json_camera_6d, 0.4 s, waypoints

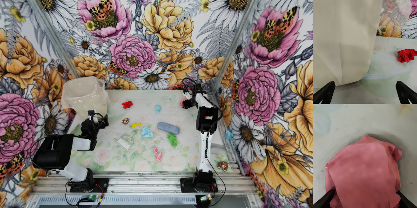R 259 10 1112, -18 29 94, 89 -35 28, 79. L -396 90 935, -8 -57 82, 100 -10 3, 94. Camera 878, 0 -64 -77
{"right": {"position": [0.259, 0.010, 1.112], "rotation": [-0.412, -0.890, 0.197, 0.894, -0.352, 0.279], "gripper": 0.079}, "left": {"position": [-0.396, 0.090, 0.935], "rotation": [-0.064, -0.816, -0.575, 0.995, -0.096, 0.025], "gripper": 0.094}}

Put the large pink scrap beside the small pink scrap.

{"right": {"position": [0.237, 0.004, 1.048], "rotation": [-0.484, -0.856, 0.182, 0.851, -0.411, 0.327], "gripper": 0.037}, "left": {"position": [-0.396, 0.089, 0.935], "rotation": [-0.064, -0.815, -0.575, 0.995, -0.096, 0.025], "gripper": 0.094}}
